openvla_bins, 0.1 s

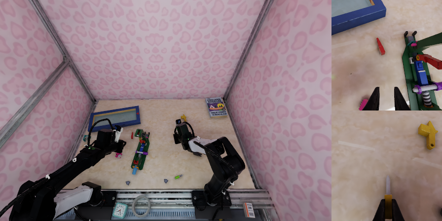R 89 167 957, -16 -3 99, 96 -22 15, 10. L -266 203 863, 30 4 95, 95 12 -30, 22. Camera 884, -2 -64 -77

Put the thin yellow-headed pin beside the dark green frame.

121 134 124 128 123 122 0 128 128 128 128 128 128 56
